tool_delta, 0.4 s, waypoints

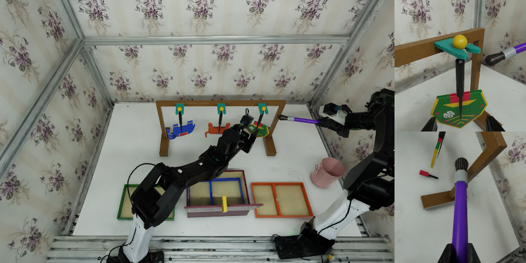R 466 627 528, -57 65 50, 32 -38 87, 15. L 209 667 528, 66 12 74, 75 0 -66, 46. Camera 891, 0 79 61, 100 0 0

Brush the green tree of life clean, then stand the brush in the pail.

R504497500501503503485 L500500500500500500501
